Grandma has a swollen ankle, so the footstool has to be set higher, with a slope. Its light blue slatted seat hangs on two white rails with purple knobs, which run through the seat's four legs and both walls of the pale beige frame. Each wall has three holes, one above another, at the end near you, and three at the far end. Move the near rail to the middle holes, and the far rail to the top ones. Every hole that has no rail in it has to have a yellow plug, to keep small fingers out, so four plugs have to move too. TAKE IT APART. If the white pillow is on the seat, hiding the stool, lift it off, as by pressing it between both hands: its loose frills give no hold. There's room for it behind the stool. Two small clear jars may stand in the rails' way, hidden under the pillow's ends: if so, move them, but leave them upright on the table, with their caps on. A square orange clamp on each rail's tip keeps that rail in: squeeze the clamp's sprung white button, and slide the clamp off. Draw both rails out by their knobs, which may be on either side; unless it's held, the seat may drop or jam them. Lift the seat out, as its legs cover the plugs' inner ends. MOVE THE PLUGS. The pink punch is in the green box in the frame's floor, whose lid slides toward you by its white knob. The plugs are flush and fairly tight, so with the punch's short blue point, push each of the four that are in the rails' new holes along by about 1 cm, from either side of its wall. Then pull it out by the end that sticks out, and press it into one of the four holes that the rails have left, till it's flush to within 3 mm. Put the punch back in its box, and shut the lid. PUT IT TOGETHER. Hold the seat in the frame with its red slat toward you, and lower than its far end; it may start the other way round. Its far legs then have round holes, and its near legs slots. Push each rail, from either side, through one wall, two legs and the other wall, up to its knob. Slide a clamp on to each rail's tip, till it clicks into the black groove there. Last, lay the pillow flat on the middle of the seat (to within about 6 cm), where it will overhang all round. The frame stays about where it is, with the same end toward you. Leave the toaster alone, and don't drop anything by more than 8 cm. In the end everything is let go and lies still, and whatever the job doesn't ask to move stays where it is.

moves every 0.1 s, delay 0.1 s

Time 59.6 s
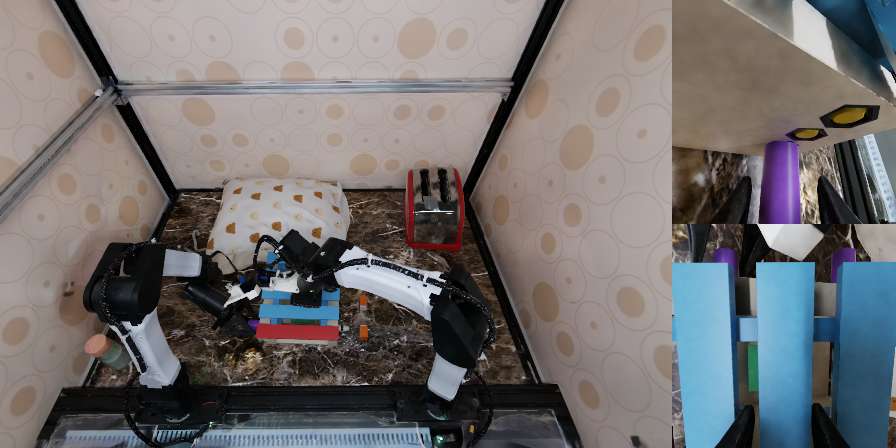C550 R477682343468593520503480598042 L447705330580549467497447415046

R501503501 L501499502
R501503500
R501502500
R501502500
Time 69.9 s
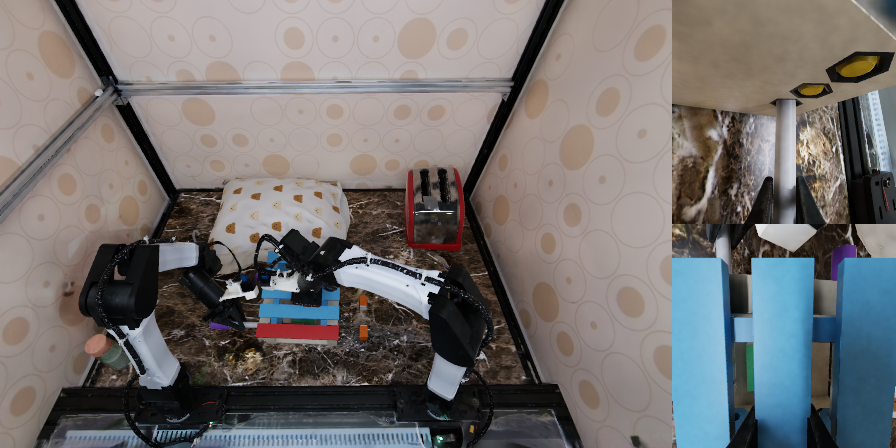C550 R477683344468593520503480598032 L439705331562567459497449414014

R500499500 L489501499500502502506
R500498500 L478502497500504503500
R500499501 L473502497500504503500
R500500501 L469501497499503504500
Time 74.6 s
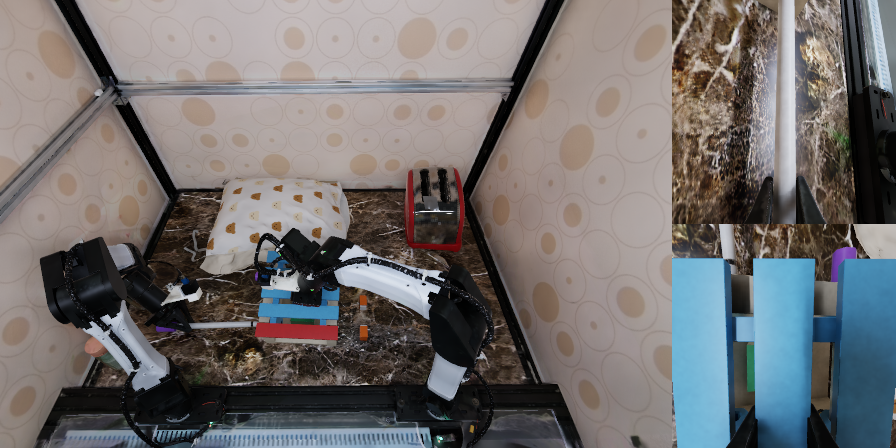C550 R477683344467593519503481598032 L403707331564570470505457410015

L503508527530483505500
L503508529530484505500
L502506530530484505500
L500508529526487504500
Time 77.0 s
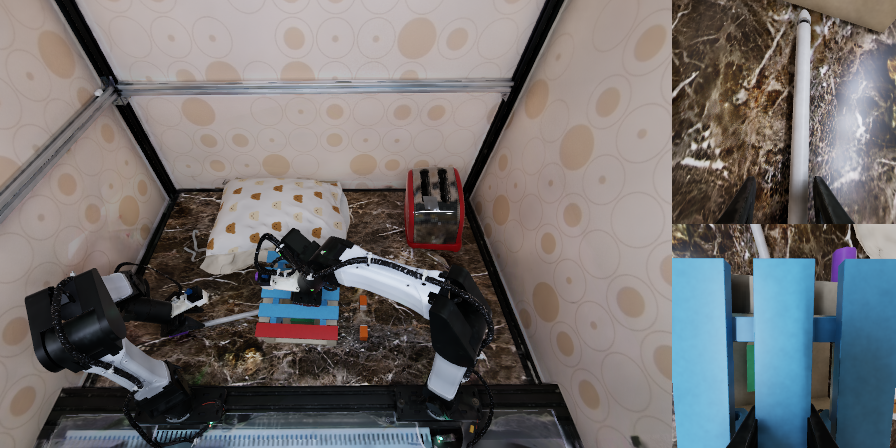C550 R477683344467593519503481598032 L407711339560577519532499405040

L500495502
L500496501
hold
hold
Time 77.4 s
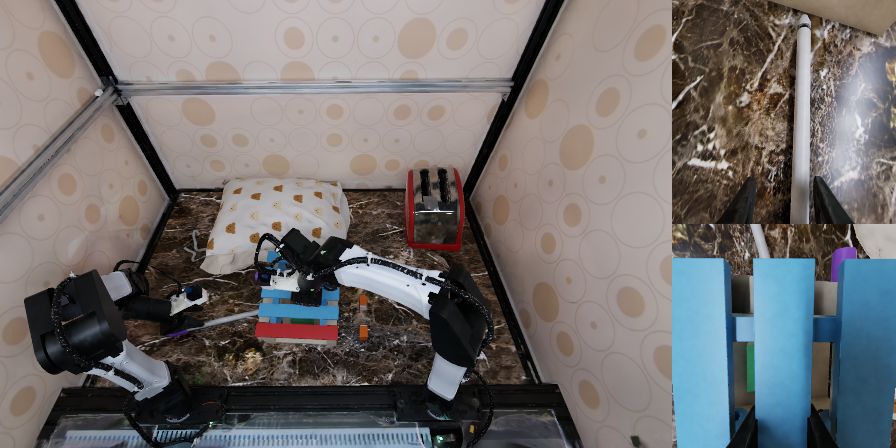C550 R477683344467593519503481598032 L407710340560578519531500405040

hold
hold
L506491503499501500500
L513482506
L523478514497504497505
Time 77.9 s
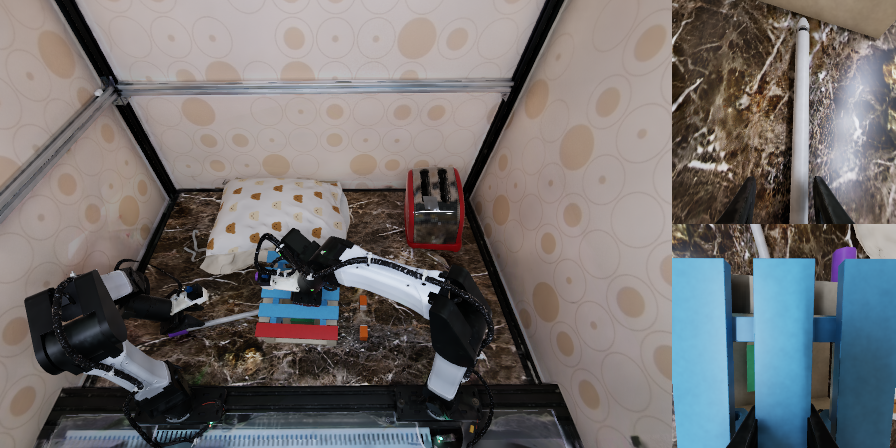C550 R477683344467593519503481598032 L408708340560578518530499405040

L529479519494505493505
L530484520492506490500
L532489520489506488500
L534491520488506487500
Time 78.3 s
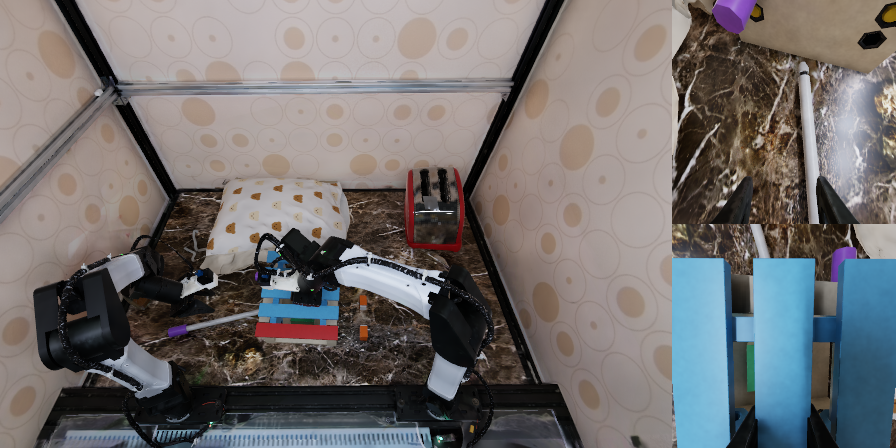C550 R477683344467593519503481598032 L415701347563576513522498402044

L533491520488507487500
L534491522489507487500
L534490521488507487500
L533491520488507488500
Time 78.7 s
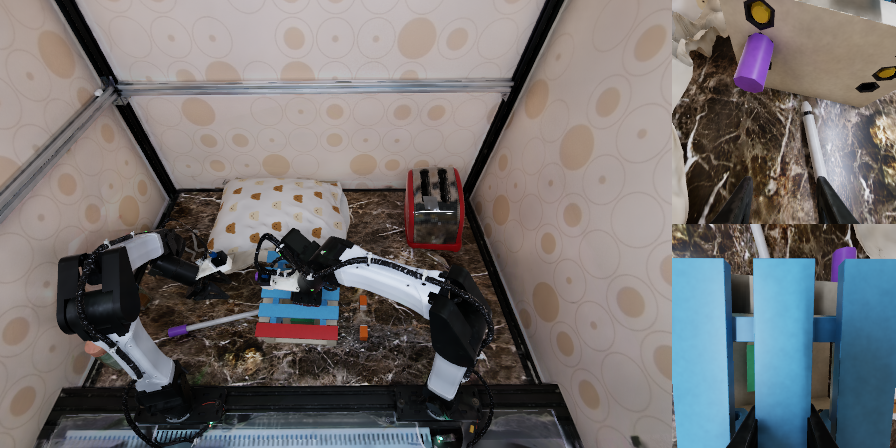C550 R477683344467593519503480598032 L425698355572570500511488401044

L534492518489507488500
L532494515489506489500
L529495512490505490500
L519498505491503493500
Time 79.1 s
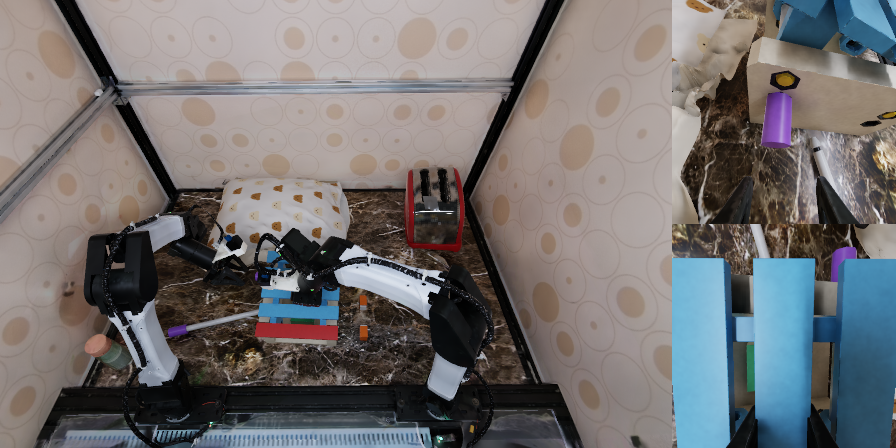C550 R477683344467593519503480598032 L436695363577562488500481402044

L516503500493501495500
L514507497494499497500
L515510498495499498500
L514512499496499498500
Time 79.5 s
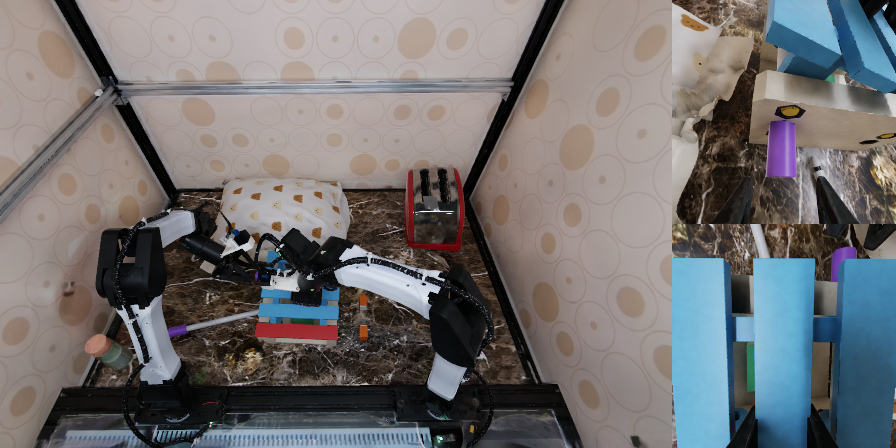C550 R477683344467593519503480598032 L442693365580557482495476403044

L511514499497499499500
L509515498497498499500
L508516498
L508515498
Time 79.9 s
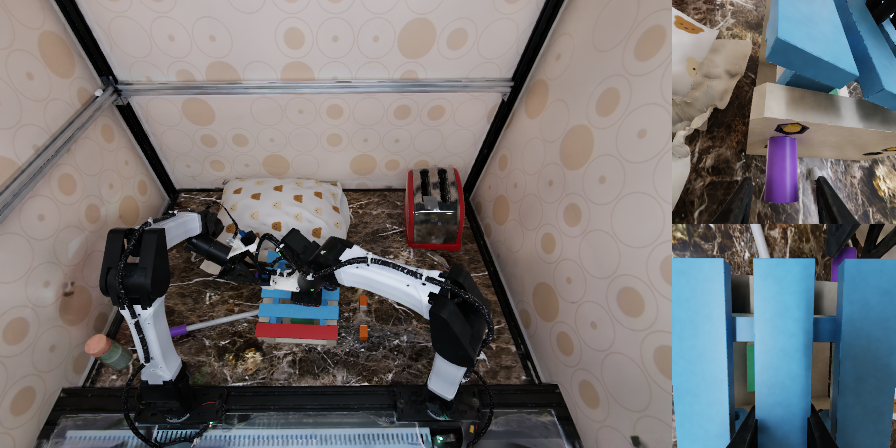C550 R477683344467593519503480598032 L446694365580557481495475403044

L508513499
L505511500
L503509500
L501507500
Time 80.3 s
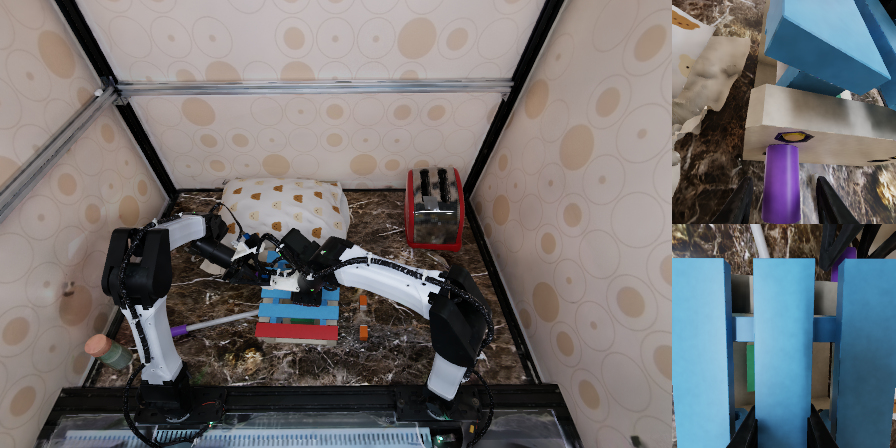C550 R477683344467593519503480598032 L448697364580557481496473404044

L501507499
L501507499
L501507498
L500506499
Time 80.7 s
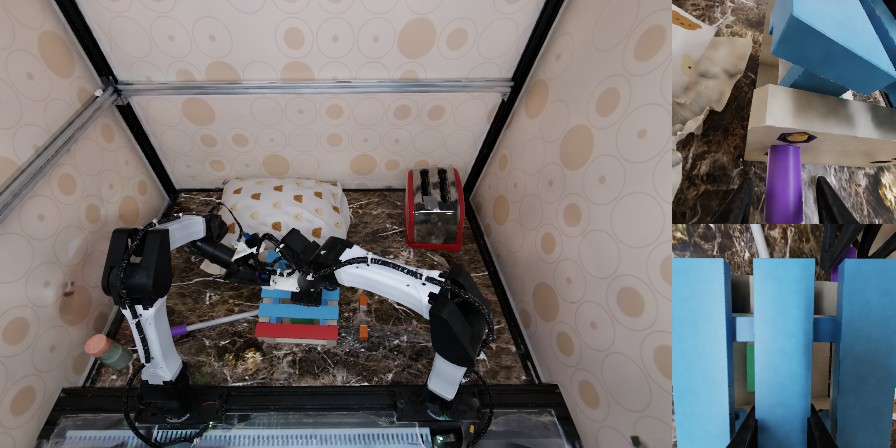C550 R477683344467593519503480598032 L448697364580557482497474404044

L500505499
L500504500
L500504500
L500503500
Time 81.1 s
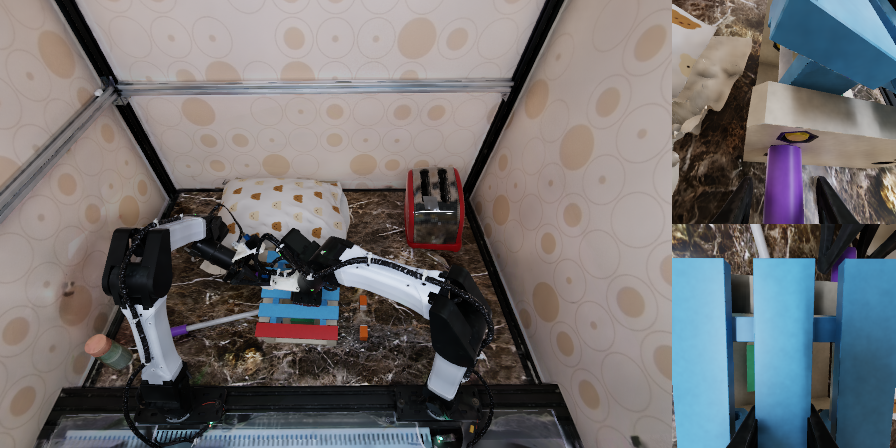C550 R477683344467593519503480598032 L448698364581556482497473404044

hold
hold
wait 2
L499500500500500500495
L499500500500500500495
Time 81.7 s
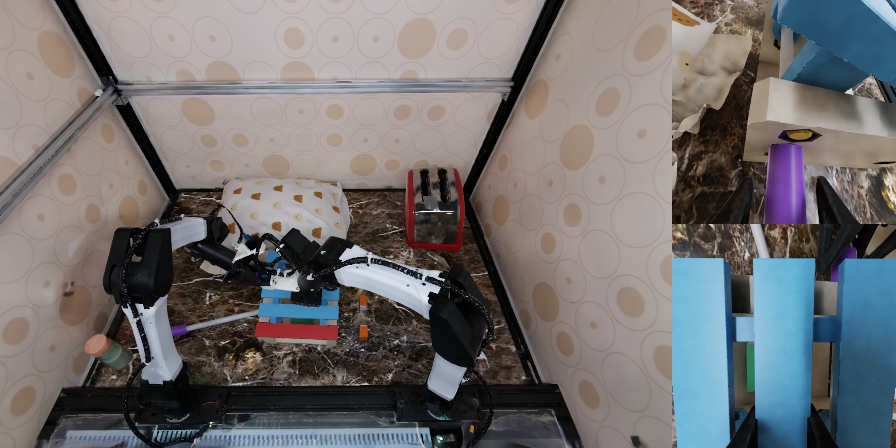C550 R477683344467593519503480598032 L448699364581556481497473404044

L500500499500500500493
L500500499500500500493
L500500499500500500493
L500499500500500500493
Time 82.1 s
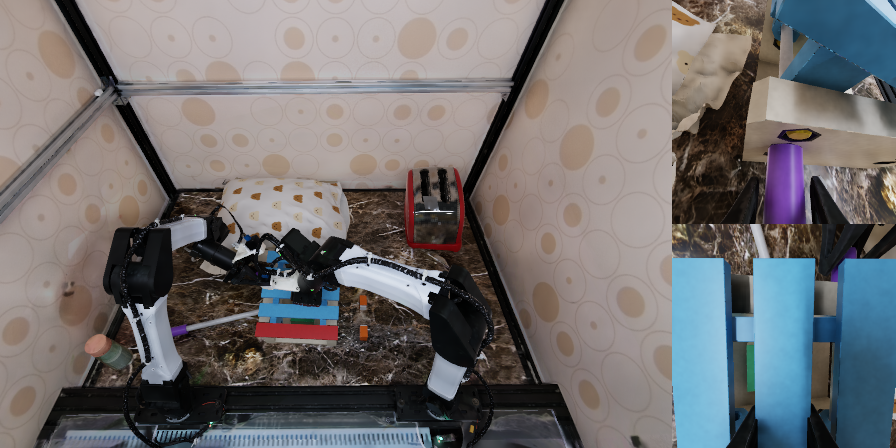C550 R477683344467593519503480598032 L448699364581556481497473404035

L499499500500500500493
L500499500500500500493
L500499500500500500493
L500499500500500500493
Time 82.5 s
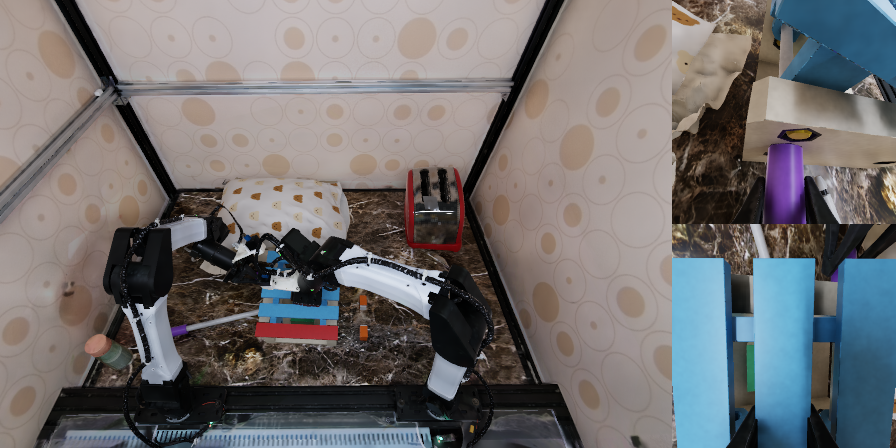C550 R477683344467593519503480598032 L448699364581556481497473404026

L500499500500500500495
L500499500500500500495
R499500500 L500499500500500500506
hold
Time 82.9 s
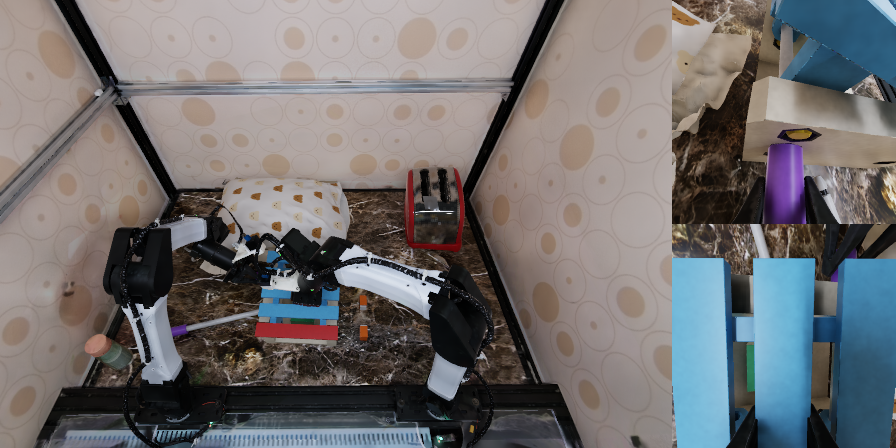C550 R477683344467593519503480598032 L448699364581556481497473404025

R508503499499501496500 L490502499500501502500
R516506498498502492500 L480504498500502504500
R515507499499502493500 L476504497501502504500
R514508499499502493500 L472503497500502504500
R514508497499501493500 L469503498501502504500
R514508497498501493500 L470503499501503505500
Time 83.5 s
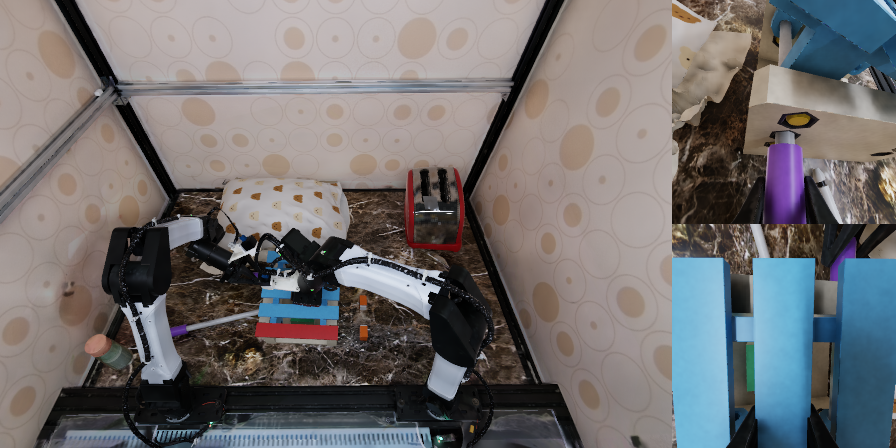C550 R477683344468593519503480598032 L446699364581555481496473404026

R514507497498502493500 L470503499501503505500
R514506498498502493500 L470503500502503505500
R512506498499501494500 L470503500502503505500
R510506499499501495500 L471503500503503504500
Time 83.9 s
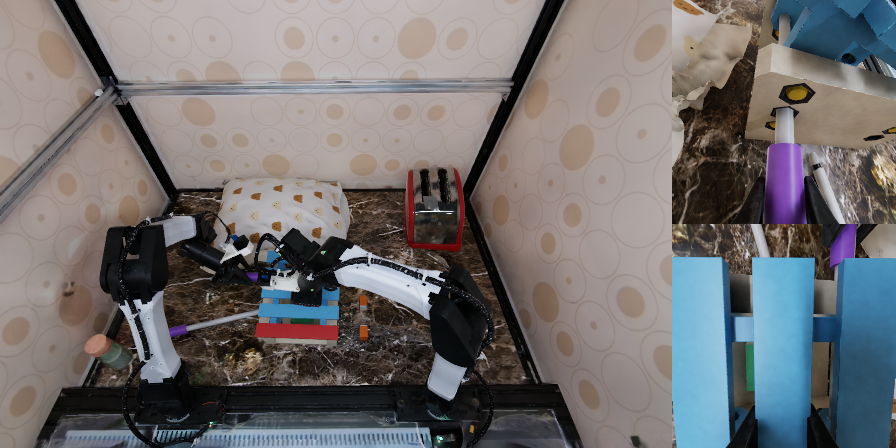C550 R477683344468593519502480598032 L440699364582554480496471404026

R505504499499501497500 L470502501503503504500
R501502499500500499500 L470502501503503504500
R499500499 L471502501503503504500
R498498500500500500500 L473502501503503504500
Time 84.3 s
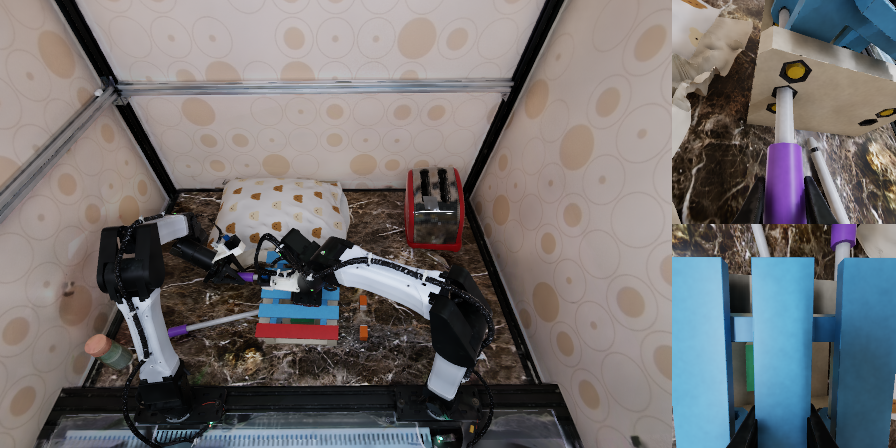C550 R477683344467593519502480598032 L435698364582554480496471404026

R498498501 L473502502503503505500
R498499502 L471502502504502505500
R499499502 L470502504505502506500
R499500503 L468503505506502506500
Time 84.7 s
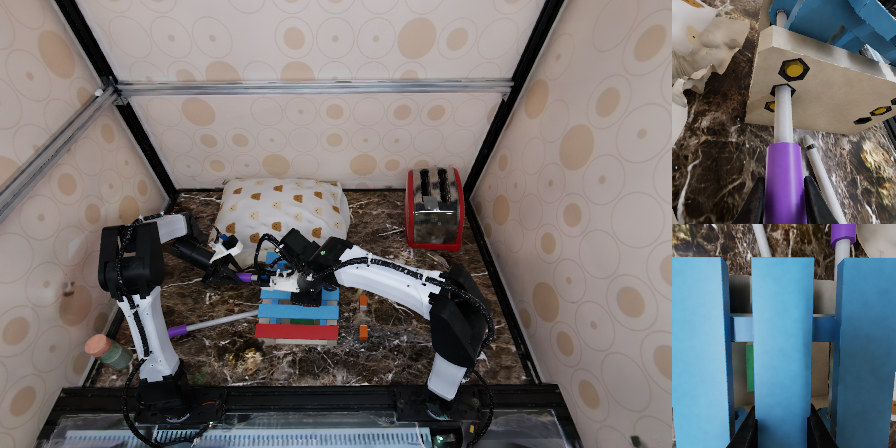C550 R476683343467592519502480598032 L434698363583552478495468405026

R499501503 L468503507507502506500
R499500502 L466501509508501505500
R500500502 L465500511509500505500
R501500502 L466500511509500505500
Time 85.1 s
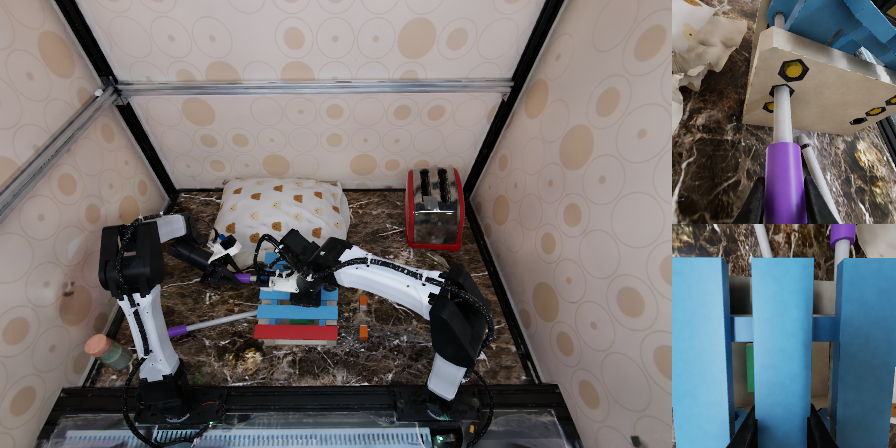C550 R476682343466592519501480598032 L433698362584550476494465406026

R502500502 L468501511510501505500
R504501502 L469502511511501506500
R504501502500502498500 L470503511511501506500
R505501502500502498500 L470503511511501507500
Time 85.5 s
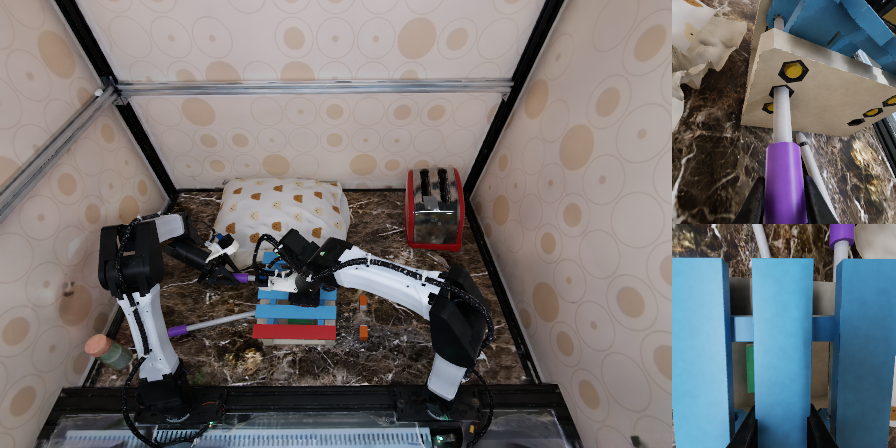C550 R475682343465592519501480598032 L432698362584548476494464407026

R505501502500502498500 L470503511511501507500
R505502502500502498500 L470503511511501507500
R505502502500502498500 L471503511511501507500
R505502502500502498500 L471503511511501507500
R505502502500502498500 L471503511511501507500
R505501502500502498500 L471503511511501507500
R505501502500502498500 L471503511511501506500
R505501502500502498500 L471503511511501506500
R505502502500502498500 L471503511511501507500
R500500500500500500500 L500500500500500500500
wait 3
L498500501501500500517
L498500501501500500517
L498500501501500500511
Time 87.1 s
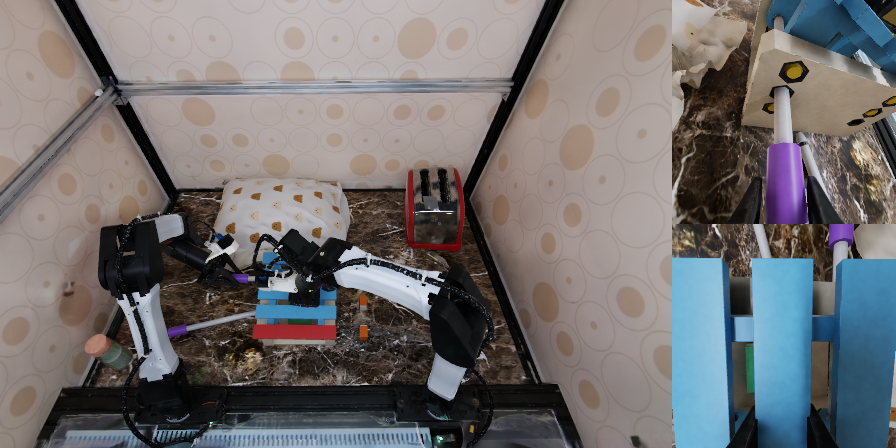C550 R475682343465592519500480598032 L431698362584548476495464407031

hold
hold
hold
R498500500499501500500 L502502500506498504500
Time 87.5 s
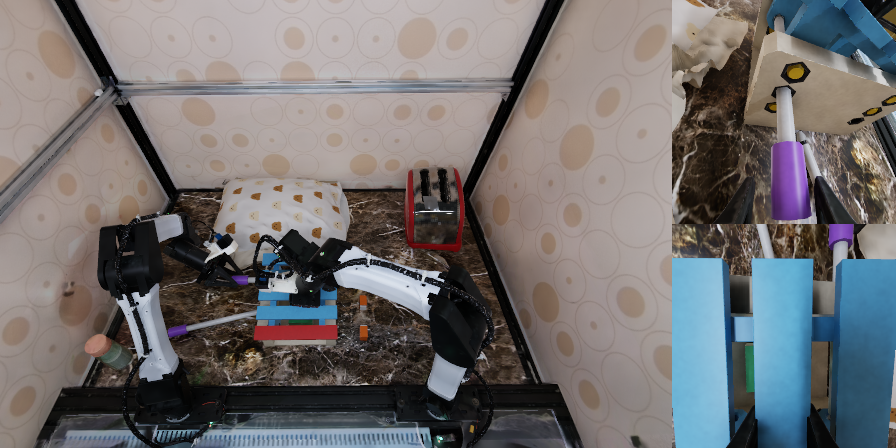C550 R475683343465592519498479598032 L431698362584548477495464407041

R495502499499500498500 L505503500512496507500
R495502499 L505502499511496507500
R495501500 L502497504509497505500
R496501501 L501499507505499504500
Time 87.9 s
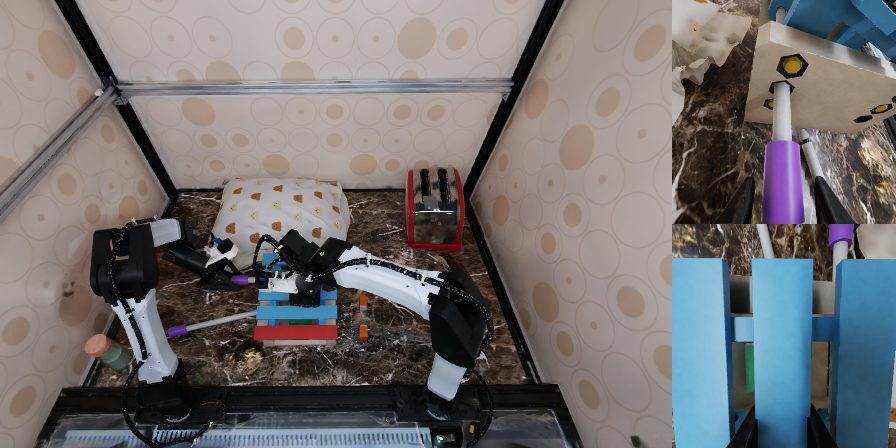C550 R475683343466592519498479598032 L431698361583553483499471404041

R496501501 L502502502
R496501501 L502501500
R496501501 L503500499
R496502501 L502500498
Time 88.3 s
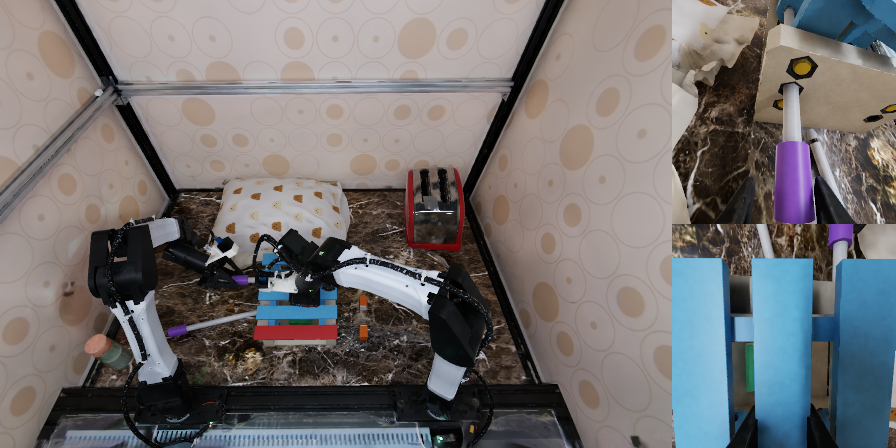C550 R475682343466592518498480598032 L431699363583554485501473404041

R496502500 L501499498
R497503500 L499499498
R497503500 L499499498
R497503500
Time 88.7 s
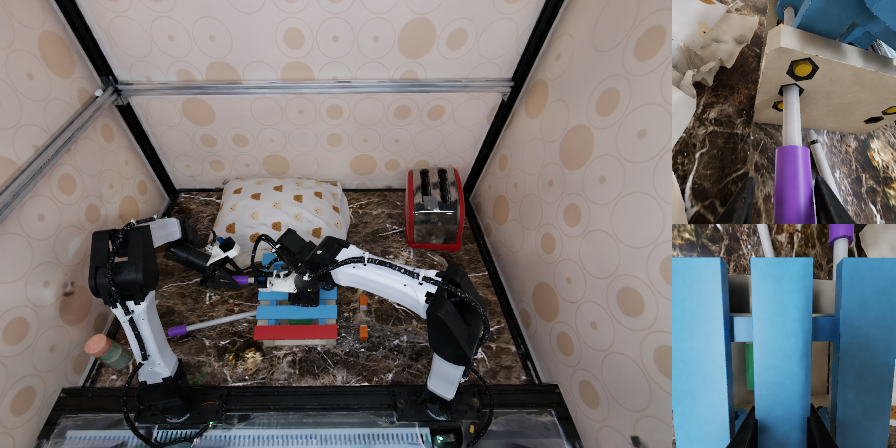C550 R475682343468593518499480598032 L432699363582555485501473404041

R497502500
R497502500
R498502500
R497502500
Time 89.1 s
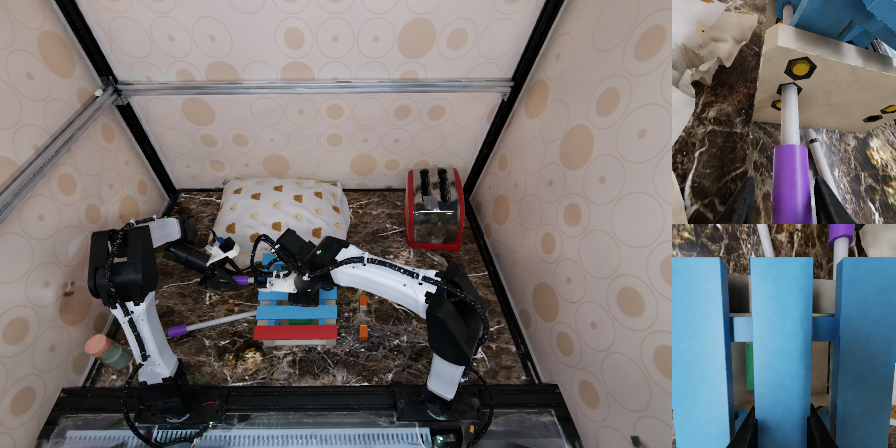C550 R475682343468593519499480598032 L432699362582556485501473404041

R498502500
R498502500
R498502500
R498502500
R498502500 L501499498500499499500
R498502501 L502498497
R499502501 L502498498500499499495
R499502501 L501498501501499499495
R499501501 L501498502501499499492
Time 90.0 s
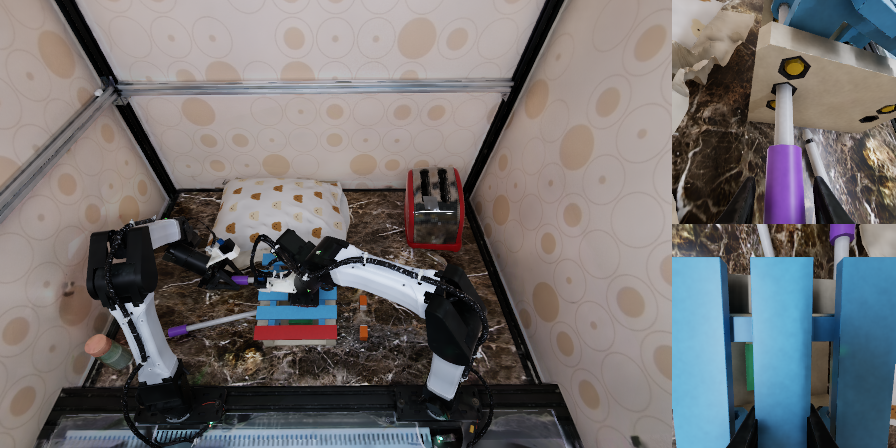C550 R475683343468593518499480598032 L432698361582556485501472404040

R499501501 L501499502501499499492
R499501501 L501498502501499499492
R499501501 L501498502501499499492
L501499501500499499492
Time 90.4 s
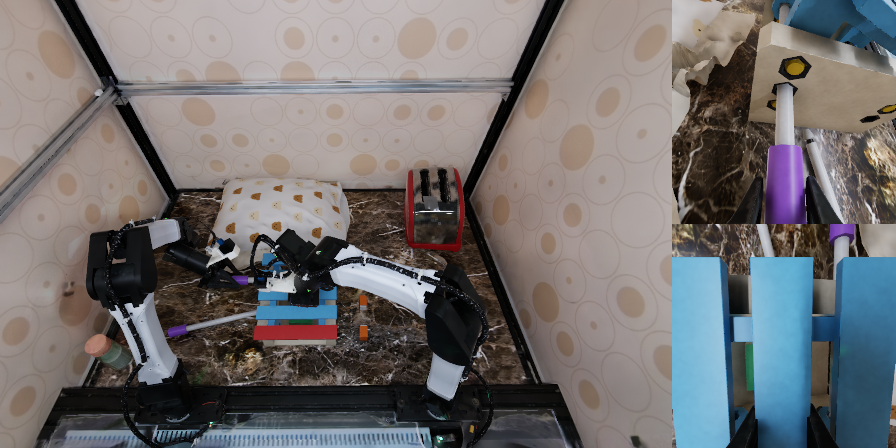C550 R475683343468593519499480598032 L432698361582556485501473404028

L501499501500499499492
L501499501500500499492
L501499501500500499495
L501499501500500499506
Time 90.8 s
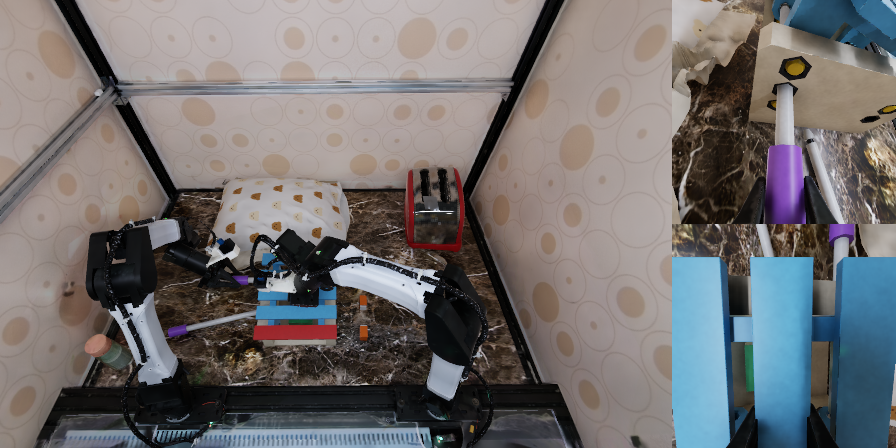C550 R475683343468593519499480598032 L432698361581556485501473404025

L494501500500500500500
L487502500501501502500
L484502499
L483502499
R500501499 L482502499
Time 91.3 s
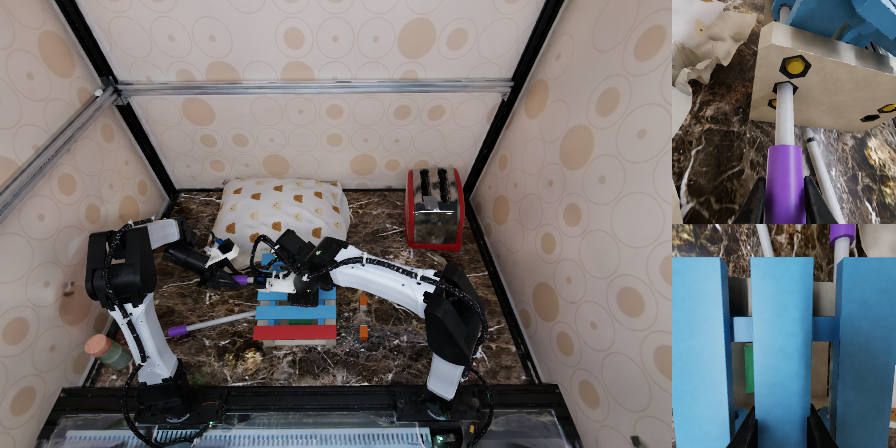C550 R474683343468593519498480598032 L431698361582556486501473404025

L481503499
R500500499 L480503498
R501499500 L479503499
R501500500 L478504498
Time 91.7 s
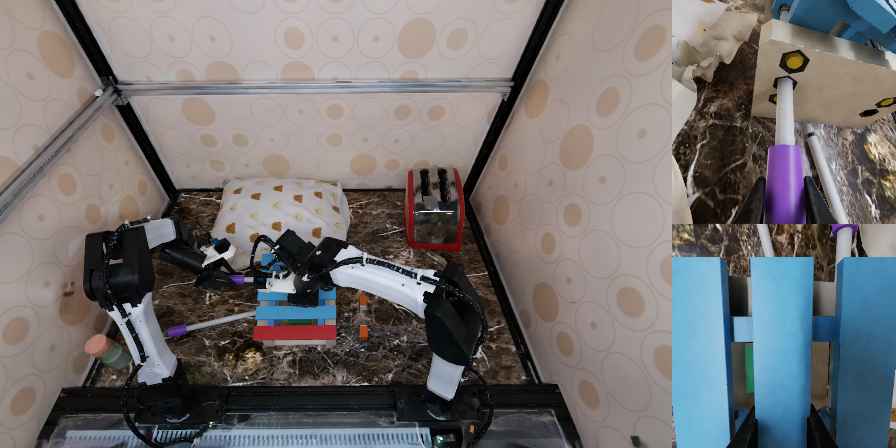C550 R474683343467593518498480598032 L429698361582556486501475403025

L478505498498501502500
L478505498
L476504498499501503500
L475504499499501503500
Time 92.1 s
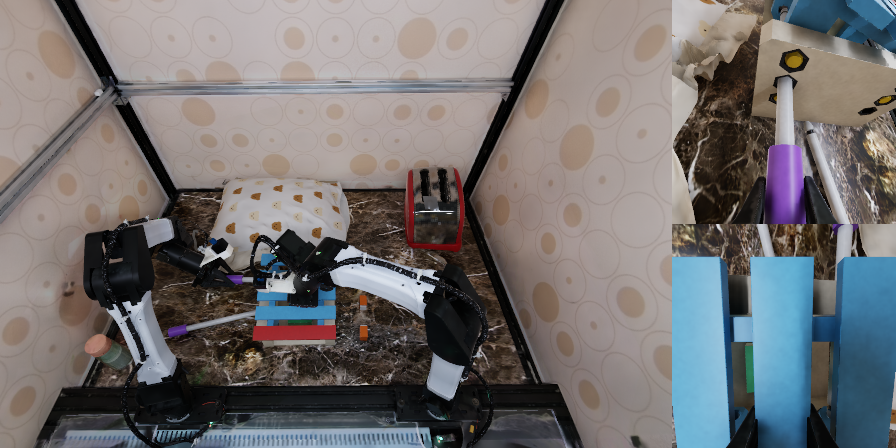C550 R474683343467593518498480598032 L428698361582555486500475403025

L476504499499501503500
R503500500 L477502499498500502500
R504500499 L478501499498500501500
R504500499 L479501499
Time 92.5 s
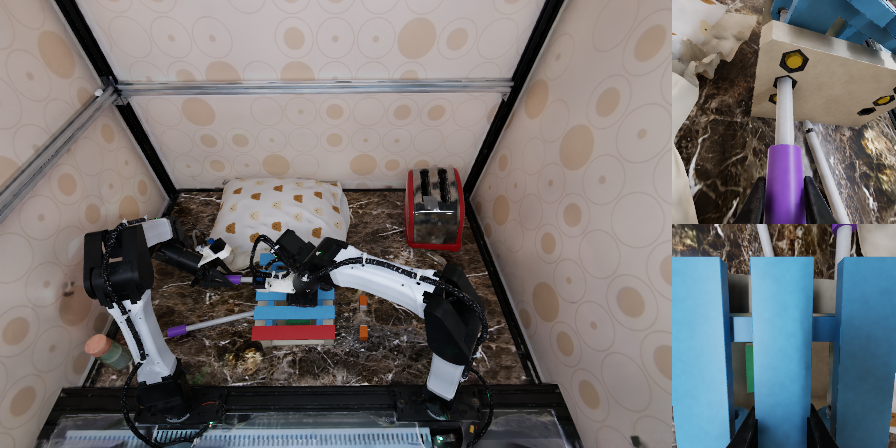C550 R473683343466592518498480598032 L427698361583554485500474403025

R504500499 L479501499
R504500499 L480501499
R504500499 L480501499499500503500
R504500499 L480501499499500503500
R504500499 L480501499499500503500
R504500499 L480501499499500503500
R504500500 L480501499500500503500
R503500500 L480501499499500503500
R502499500 L480501499499500503500
R502499500 L480501499499500503500
R502499500 L480501499499500503500
R502499500 L480501499499500503500
R502499500 L480501499499500503500
R502499500 L480501499499500503500
R502499500 L480501499500500503500
R502500500 L480501499499500503500
R502499500 L480501499499500503500
R500500500 L500500500500500500500
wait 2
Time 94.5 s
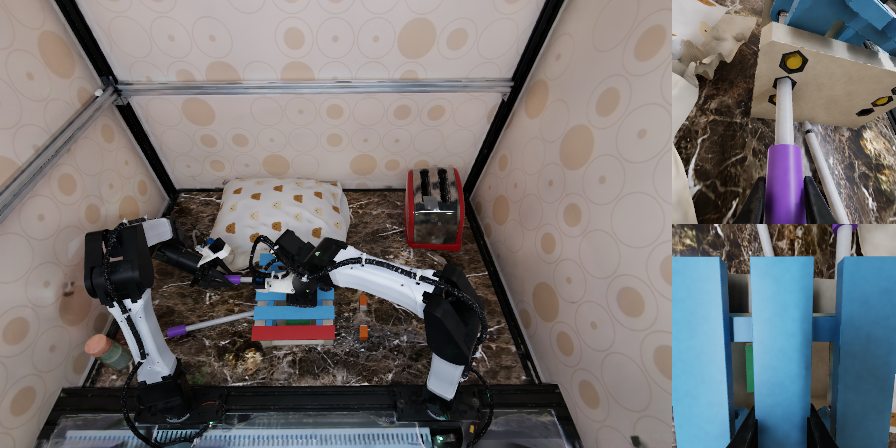C550 R473683343466592518498480598032 L427698361584553485499474404025

hold
hold
L499500500500500500516
L499500500500500500516
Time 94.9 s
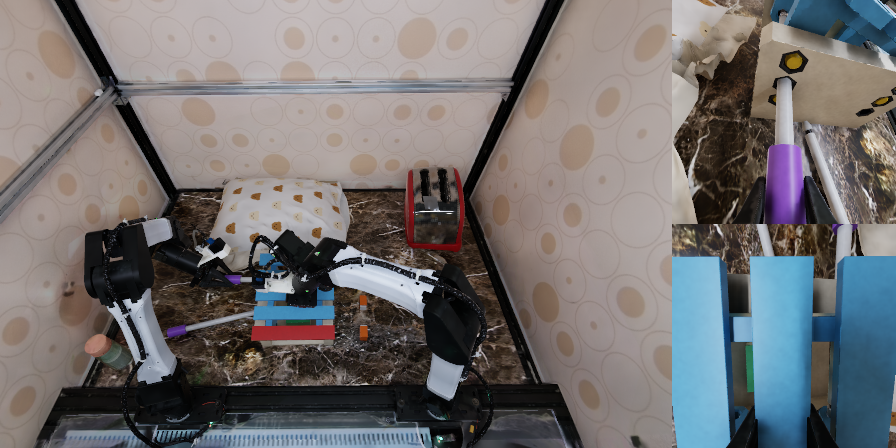C550 R473683343466592518498480598032 L427698361584553485499474404027

L499500500500500500510
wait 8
R498500500500498501500 L499500499499499502500
R497499499501497501500 L500499498499497504500
R497499499501497501500 L500499498499497504500
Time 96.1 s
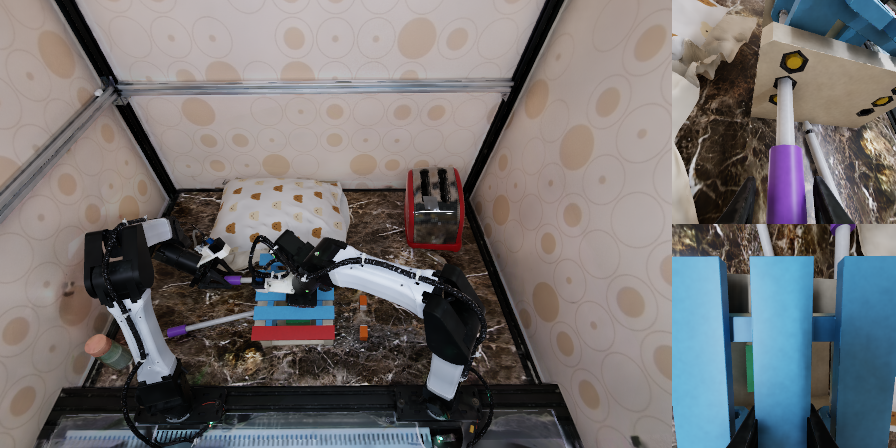C550 R473683343467592518498480598032 L426698362584553486500474404040

R497499499501497501500 L500500498499498503500
R497499500501497501500 L499502499
R497499500501497501500 L500504498
R497499500500497501500 L500504498
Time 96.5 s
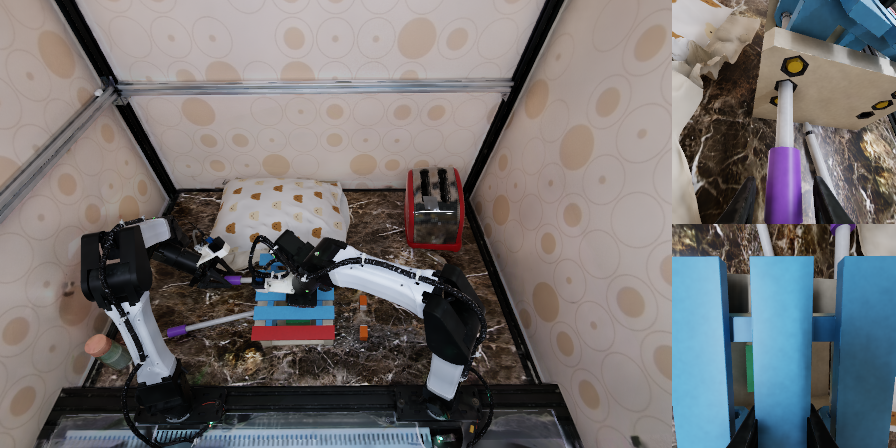C550 R473683343467592518498480598032 L426697361583554488502474403040

R497499500 L500504498
R497499500 L500504498
R497499499500497501500 L500503498
R497499499 L500502499
